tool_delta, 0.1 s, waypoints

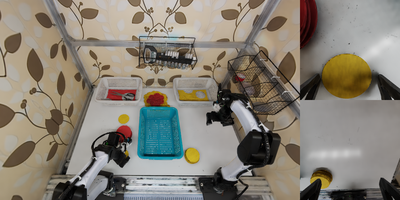R 403 749 403, 0 100 -1, 100 0 -6, 93. L -171 886 258, 20 96 20, 74 -1 -67, 92. Camera 900, 0 79 62, 100 0 0

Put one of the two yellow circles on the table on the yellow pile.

R500500501499500499501 L500498500501501501501
